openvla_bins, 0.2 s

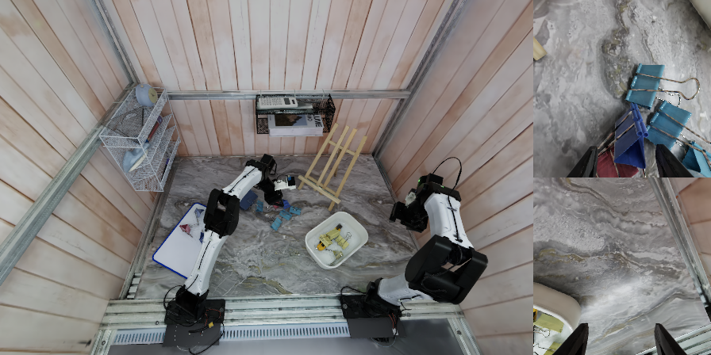R 503 174 820, 7 52 85, 88 38 -30, 60. L 66 105 994, 57 61 56, 4 66 -75, 48. Camera 884, 0 -63 -78

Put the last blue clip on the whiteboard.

128 128 128 128 128 128 163 128 128 128 128 128 127 15
